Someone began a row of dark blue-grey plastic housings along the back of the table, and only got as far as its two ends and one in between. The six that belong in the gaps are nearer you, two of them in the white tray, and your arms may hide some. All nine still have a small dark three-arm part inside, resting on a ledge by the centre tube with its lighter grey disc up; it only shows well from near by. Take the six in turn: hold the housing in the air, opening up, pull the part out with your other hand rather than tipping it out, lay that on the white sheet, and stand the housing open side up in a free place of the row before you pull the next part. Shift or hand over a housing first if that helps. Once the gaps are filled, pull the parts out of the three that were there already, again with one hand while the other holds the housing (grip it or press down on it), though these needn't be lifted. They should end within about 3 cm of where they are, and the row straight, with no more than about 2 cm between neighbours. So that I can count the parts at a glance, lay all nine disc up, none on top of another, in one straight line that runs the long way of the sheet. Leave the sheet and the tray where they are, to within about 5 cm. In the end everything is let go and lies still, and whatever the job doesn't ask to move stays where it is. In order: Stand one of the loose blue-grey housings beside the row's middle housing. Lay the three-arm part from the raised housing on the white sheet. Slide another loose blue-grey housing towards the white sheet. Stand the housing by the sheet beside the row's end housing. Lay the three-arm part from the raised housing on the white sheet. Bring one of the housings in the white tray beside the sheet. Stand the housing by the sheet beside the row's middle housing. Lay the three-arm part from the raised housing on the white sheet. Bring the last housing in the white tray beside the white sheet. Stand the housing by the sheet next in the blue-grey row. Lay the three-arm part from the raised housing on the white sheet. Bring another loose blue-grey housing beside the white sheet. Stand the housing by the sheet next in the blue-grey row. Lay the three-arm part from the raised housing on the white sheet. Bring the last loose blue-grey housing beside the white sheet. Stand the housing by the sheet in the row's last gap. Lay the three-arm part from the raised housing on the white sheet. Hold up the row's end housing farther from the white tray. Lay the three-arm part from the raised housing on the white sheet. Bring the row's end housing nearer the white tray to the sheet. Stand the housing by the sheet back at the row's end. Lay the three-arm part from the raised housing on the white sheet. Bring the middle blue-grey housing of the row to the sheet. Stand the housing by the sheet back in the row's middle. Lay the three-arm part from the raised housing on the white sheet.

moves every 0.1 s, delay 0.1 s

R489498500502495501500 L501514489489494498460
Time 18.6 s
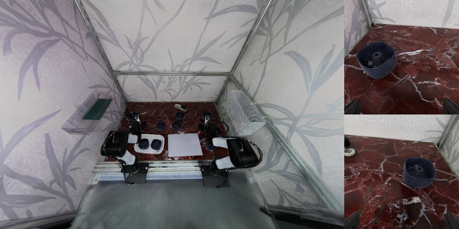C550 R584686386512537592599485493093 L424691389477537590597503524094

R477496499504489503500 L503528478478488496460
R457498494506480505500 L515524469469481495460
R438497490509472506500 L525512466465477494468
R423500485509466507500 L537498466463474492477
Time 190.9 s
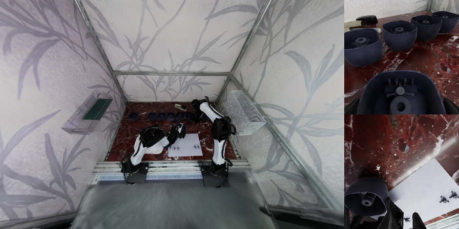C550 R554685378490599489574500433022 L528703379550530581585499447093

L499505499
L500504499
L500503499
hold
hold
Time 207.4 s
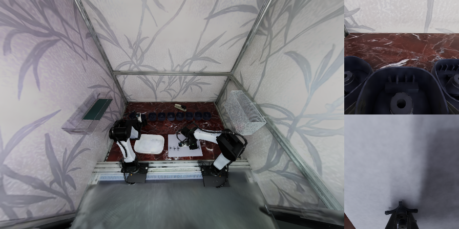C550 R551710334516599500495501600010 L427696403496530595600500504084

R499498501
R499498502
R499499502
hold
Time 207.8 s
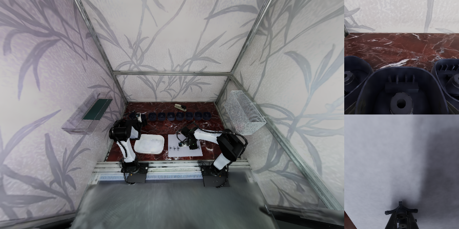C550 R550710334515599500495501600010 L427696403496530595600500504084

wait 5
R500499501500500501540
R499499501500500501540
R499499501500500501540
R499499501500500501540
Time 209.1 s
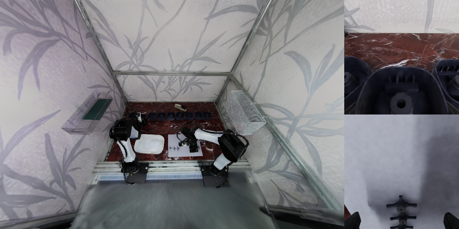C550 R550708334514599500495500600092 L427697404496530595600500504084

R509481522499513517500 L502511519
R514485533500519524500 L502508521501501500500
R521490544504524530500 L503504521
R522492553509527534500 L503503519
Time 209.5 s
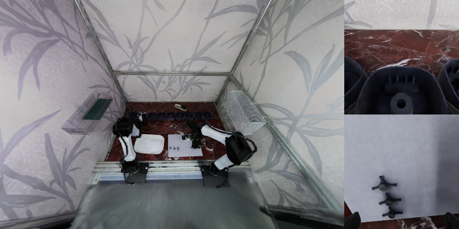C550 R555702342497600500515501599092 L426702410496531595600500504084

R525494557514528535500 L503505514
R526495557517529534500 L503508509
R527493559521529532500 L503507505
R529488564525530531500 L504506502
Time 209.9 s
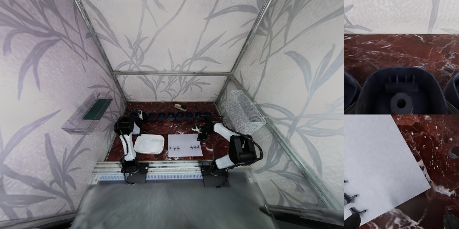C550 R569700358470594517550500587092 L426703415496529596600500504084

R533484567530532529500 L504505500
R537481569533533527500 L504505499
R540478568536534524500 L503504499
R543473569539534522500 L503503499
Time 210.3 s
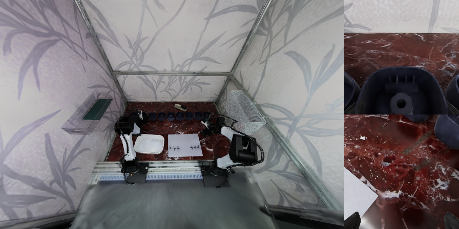C550 R582698375462577552579497562092 L426703416496530595600500504084

R545471566541534519500 L503502499
R547468562543535516500 L504502499
R542473554540532512500 L503502499
R541478547537532508500 L503502499
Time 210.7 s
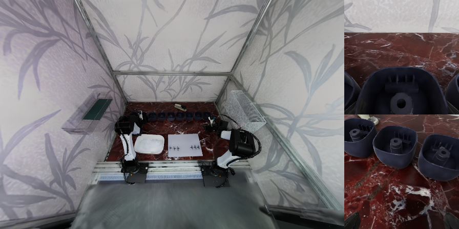C550 R593698389473553580595500532092 L426703416496530595600500504084

R531489535527525505500 L502502499
R521495523518517502500 L501502499
R512487514514509500500 L501502499
R507483510512505498500 L501502499
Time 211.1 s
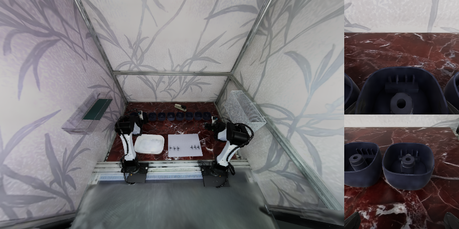C550 R601702398490540591599503510092 L426704416496530595600500504084

R505484508511503498500 L500502499
R503487506509503498500
R503490505508502498500
R502491504507502499500
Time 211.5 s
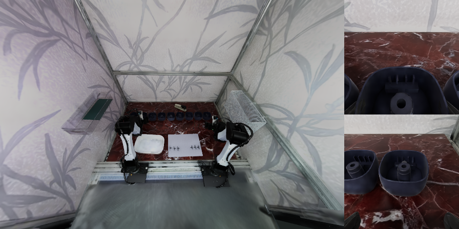C550 R602700399492535593600502508093 L427704416497530595600500503084

R502492503506502499500
R501492503505501499500
R500492502504500499500
R500495501
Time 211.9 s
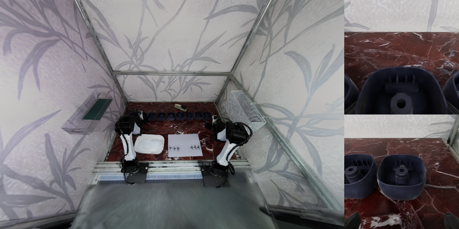C550 R603699400494532594600501506093 L427704416497530595600500503084

hold
hold
hold
hold
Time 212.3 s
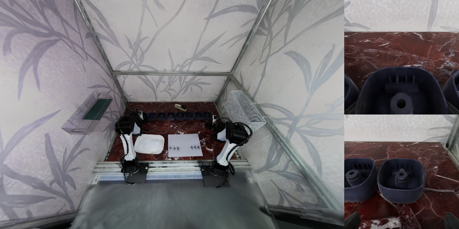C550 R603698400494530595600500506093 L427704416497530595600500503084

hold
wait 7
L501500500500500500514
L500500500500500500506
hold
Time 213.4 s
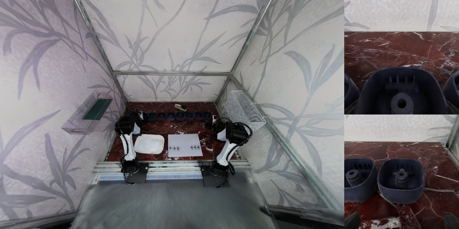C550 R603698400494530595600500506093 L427704416497530595600500503089

hold
R501501502500502500500 L500497499
R503502504500504500500 L499494498501500500500
R502503509500507500500 L499490493502499500500
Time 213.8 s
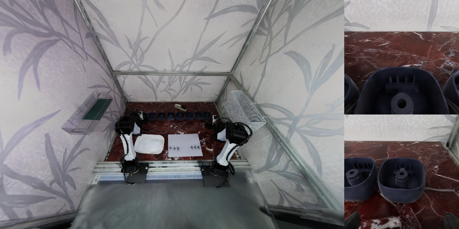C550 R603699400494531595600501506093 L427704415497531595600500503090

R501502515500509500500 L499485489
R500501523502509499500 L498479481503498500500
R501499529503509499500 L496470477505497501500
R503500531503507499500 L498476468498493500500
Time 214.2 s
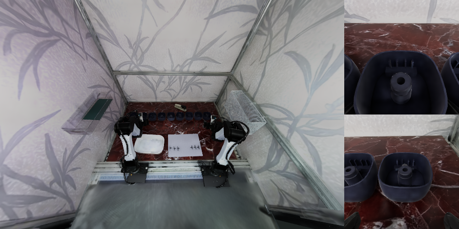C550 R601702403497534594600501503093 L427706409497535594600500503090

R503500532502506499500 L500486462491489499500
R504499532502504499500 L510504451476482500500
R504500532502503500500 L522521441463477501500
R504499529502503500500 L534518439457473500500
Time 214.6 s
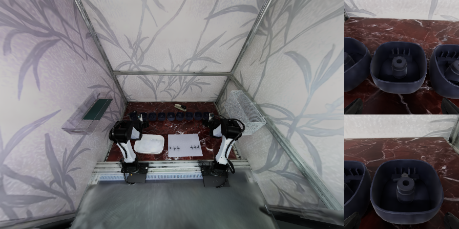C550 R600705412500533594600500500093 L432701398491543590599499511090

R504498527502503500500 L536510437454469500500
R503494522502502500500 L540494443456467498500
R502493518502502500500 L547483443457466496500
R502493512 L558478440456467493500
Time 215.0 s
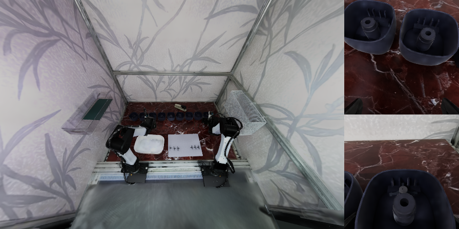C550 R601705419500533594600501500093 L452700388482573566596499528090

R501493509 L564476438454466490500
R501494507 L567481435451466488500
R501493507503502499500 L568485432449466486500
R501492508503502499500 L568485432450468483500
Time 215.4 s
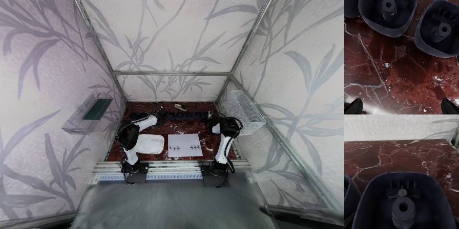C550 R601706419500533594600501499093 L475692384485590542589494545090

R501492508503502499500 L562486434453470483500
R501492507503501499500 L547489440459474485500
R501494504 L542489450465478486500
R501497502 L528492463475485491500
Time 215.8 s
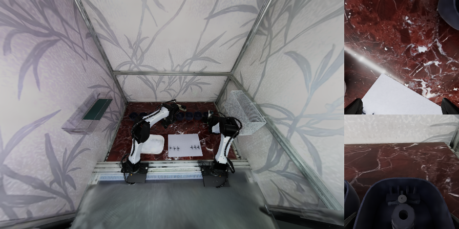C550 R601705421501532595600500498093 L501687375504600507574492566090

R500498501 L517494473482491495500
R500498501 L504496478487495500500
R500498501 L497497482490497503500
R500498501 L492498484492498504500
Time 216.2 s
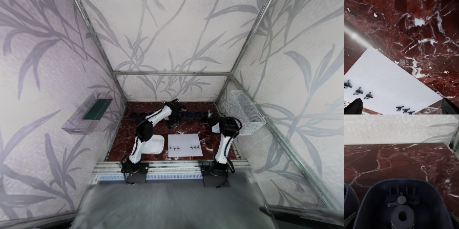C550 R601704421502532595600500498093 L509686372515599496567493573090

R500498501 L491499484493499505500
L491499485493499505500
L490499485493499505500
L491499487494500505500
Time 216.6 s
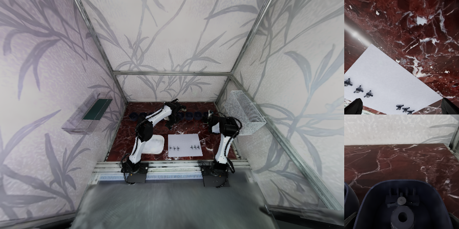C550 R601704421502531595600500498093 L509685371514599495567495574090

L492500489495500504500
L495500492497500503500
L496501495
L498501498
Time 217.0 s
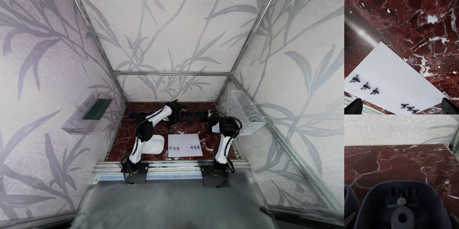C550 R601704421502531595600500498093 L507685369511599491567500575090

hold
hold
hold
R500500500500500500494 L499500500500500500494
R500500500500500500494 L500500500500500500494
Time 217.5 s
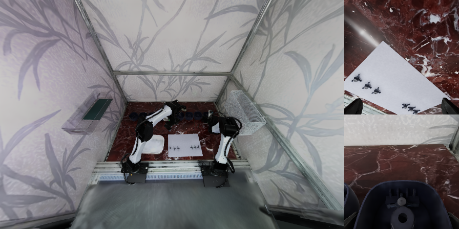C550 R601704421502531595600500498092 L507685368511599490567500575089

R500500500500500500487 L500500500500500500487
R500500500500500500487 L500500500500500500487
R500500500500500500487 L500500500500500500487
R500500500500500500494 L500500500500500500487
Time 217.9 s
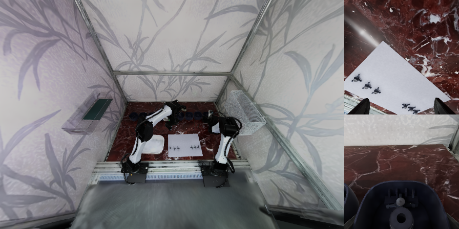C550 R601704421502531595600500498084 L507685368511599490567500575072

R500501499500500500494 L500500500500500500487
R500500500500500500494 L500500500500500500487
R500500499500500500504 L500500500500500500487
R500500499 L500500500500500500487
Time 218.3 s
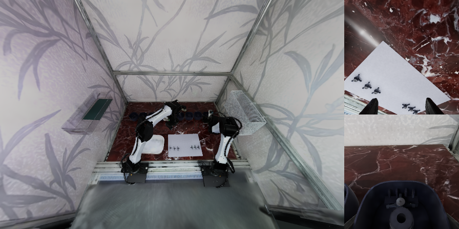C550 R601704421502531595600500498084 L507685368511599490567500575052

L500500500500500500487
L500500500500500500487
L500501500500500500487
L500500500500500500487
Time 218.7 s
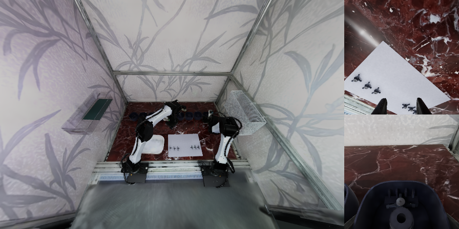C550 R601704421502531595600500498084 L507685368511599490567500575032

L500500500500500500492
hold
hold
hold
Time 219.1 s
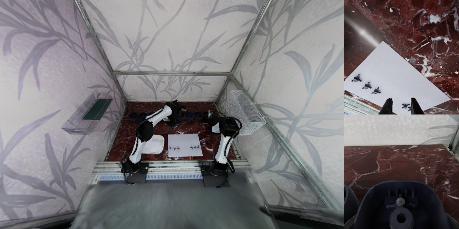C550 R601704421502531595600500498084 L507685368510599490566501575022

hold
R502494499 L504500500499499501500
R503488498502501500500 L509500499
R503481488 L519500500
R502475478504500500500 L526499501
R501473460504500500500 L526498501
R499471451506499499500 L520498500500499500500
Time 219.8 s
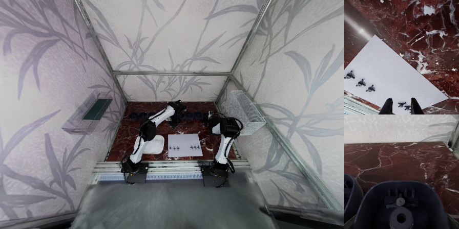C550 R601704416502533595600500498084 L513686369510599490567501575022

R495474445506497499500 L511498498
R491476445507496499500 L506498497500499500500
R475479453506490499500 L503497497
R460481461505486499500 L503498498
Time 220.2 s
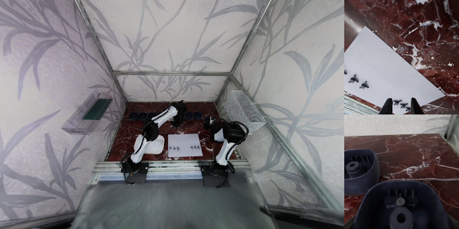C550 R597702394499534594600502500084 L518686368510599490566501575022

R446480472505481499500 L502498499
R434481476505477499500 L502498499
R431484477504476499500 L501498500
R432487476503477499500 L501498500
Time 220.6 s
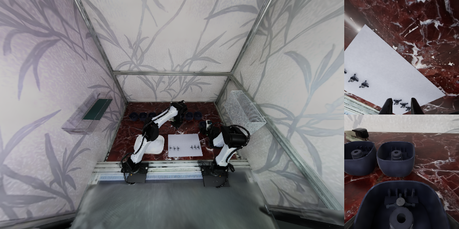C550 R579699384480534592598502520084 L518686368510599490566501575022

R433488476503477499500 L501498500
R434490475502478499500 L501498500
R434492475501478499500 L501498500
R435493473500478499500 L501498500
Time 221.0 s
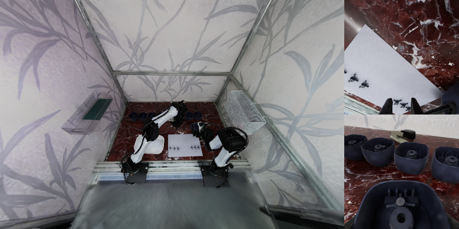C550 R559697378460532586591501541084 L518686368510599490566501575022

R436495473499478499500 L501498500
R437495474499479499500 L501498500
R440493478500480499500 L501498500
R443490482502481500500 L500498500
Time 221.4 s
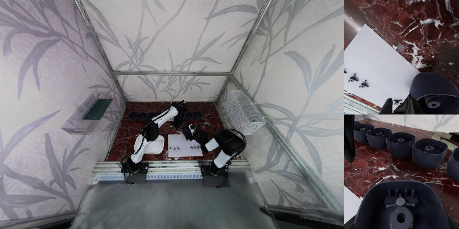C550 R537696368440533573578502563084 L518686368510599490566501575022

R457489489502486500500 L500498501
R469491492502490500500 L500498501
R483496496501494499500 L500498501
R492499499500497499500 L500498501
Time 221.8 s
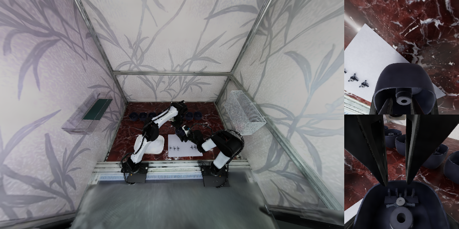C550 R523693364430530564568501573084 L518686368510599490566501575022

R496499501 L500498501
R496499501
R496498501
R496498502
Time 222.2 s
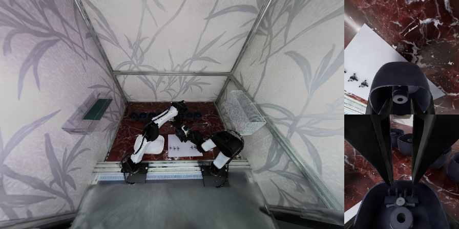C550 R522693363429531564567501574084 L518686368510599490566501575022

R497498501
R498499500
hold
hold
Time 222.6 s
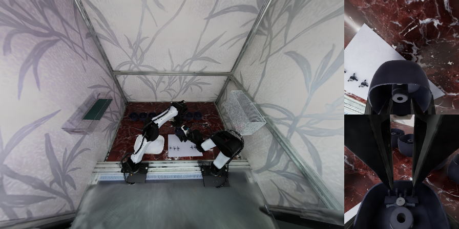C550 R522693364429531563567501574084 L518686368510599490566500575022

hold
R500498500
R500498500
R500498500 L502500500501501499500
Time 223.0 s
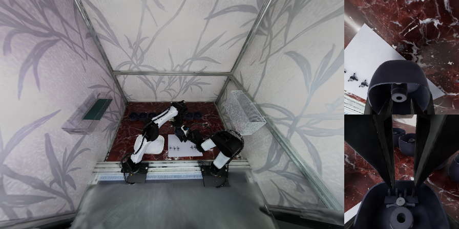C550 R522693364429532563566501575084 L518686368510599490566501575022

R500498501 L503501501
R500498501 L504505500501500498500
R500498501 L505510499
L504514498
L504513497
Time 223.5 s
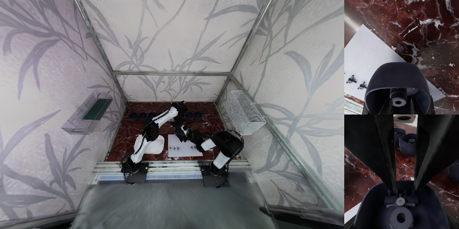C550 R522693364429532563566501575084 L518688368510599490566501575022

L504509498
L504506498502501498500
L503503499502500498500
L503502499
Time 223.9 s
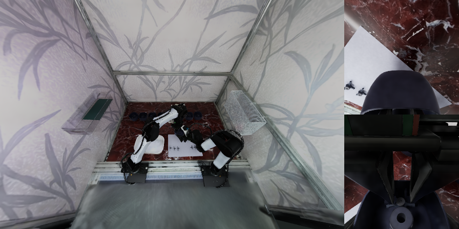C550 R522693364429532563566501575084 L518693367510599489566502575022

L501502498
L500500498
L500498498
R500498500 L500498499
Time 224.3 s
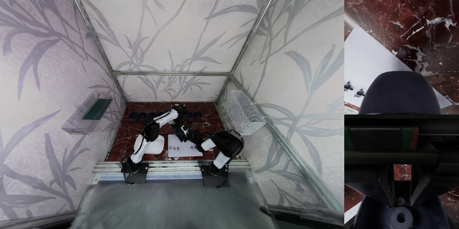C550 R522694364429532563566501575084 L519694367510599489567502575022

R500498500 L500498499
L500498499
L499498499
L499498500
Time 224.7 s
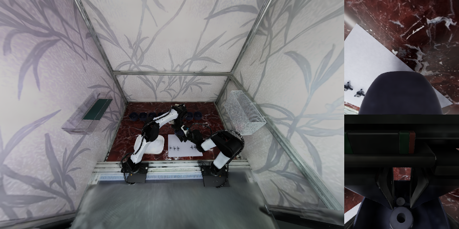C550 R522693364429532563566501575084 L519694366511599489567501575022

L500498500
hold
hold
hold
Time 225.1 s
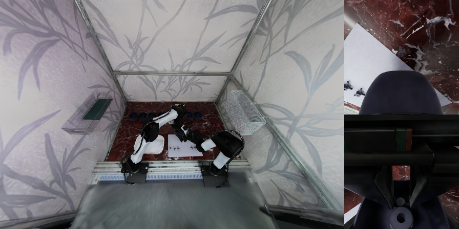C550 R522693364429531563566501575084 L519694366512599490566500575022

L499500500500501501485
L499500500500501501485
L499500500500501501493
hold
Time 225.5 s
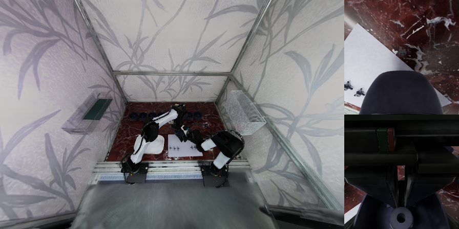C550 R522693364429531563566500575084 L519694366511599490566500575010

hold
hold
hold
hold
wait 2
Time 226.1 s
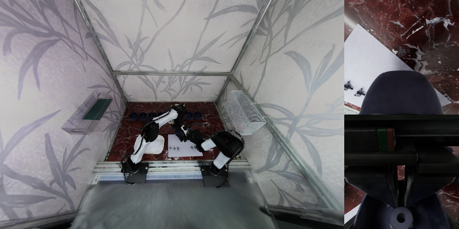C550 R521692364429531563566500575084 L519693366511599490566500575010

R501502500
R501502500
R501502500
R501502500
R501502500
R501502500
R500502500
R500502500
R500502500
R500502500
R500502500
R500502500
R500502500
R500502500
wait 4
L499499498499499501500
L497496496498499501500
R500501500501500500500 L496488496498499502500
R500502500 L495480495497500502500
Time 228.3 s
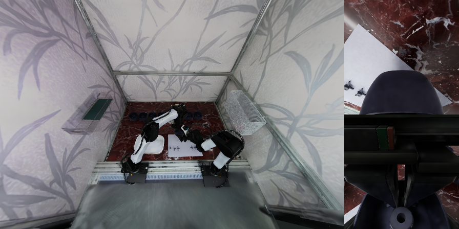C550 R521693364429531563566500575084 L518693366510599489567501574010

R501502501 L497476497
R501500501 L498476498499500500500
R505496498503500502500 L496484500
R508494494504499502500 L495491503500499500500
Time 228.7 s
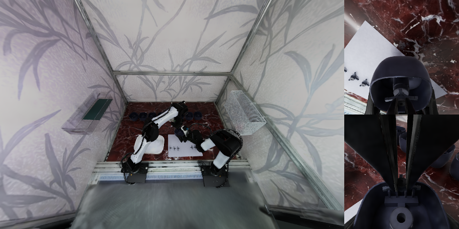C550 R522695364429532563566501575084 L519685367510599490567501575010

R517496488502499502500 L494497505
R526498484501500501500 L493500507500500500500
R537495494501504500500 L492500508501504499500
R544492505501507500500 L491501509501508499500
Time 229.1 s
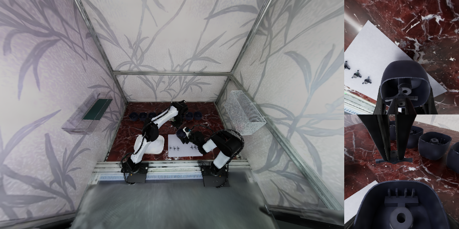C550 R528697361430534563568502574084 L518684367510599489567501574010

R553488523501513500500 L494504502501522499500
R559492530499516500500 L498507494501534499500
R561493535499517500500 L502512483501550499500
R560492540500517500500 L505516476501561499500
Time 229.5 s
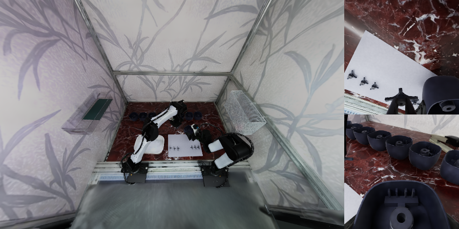C550 R547693370443532576580502560084 L517684367509599488581499558010

R560490544502518500500 L507519469501568500500
R561493545501518499500 L508517470502570499500
R562500543499519499500 L508516473503570499500
R563502543498520500500 L508516477504570498500
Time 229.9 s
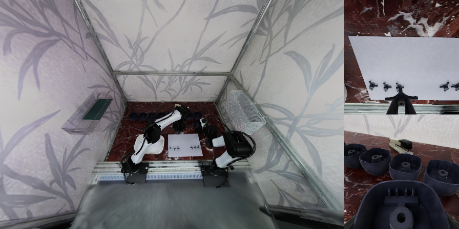C550 R568690385463530588592501539084 L520690355500599483600500497010

R564503543499520500500 L509515478504570498500
R566505543500521500500 L509515478505571498500
R562509540500520500500 L510513479505570497500
R556513536500519500500 L511513479505569497500
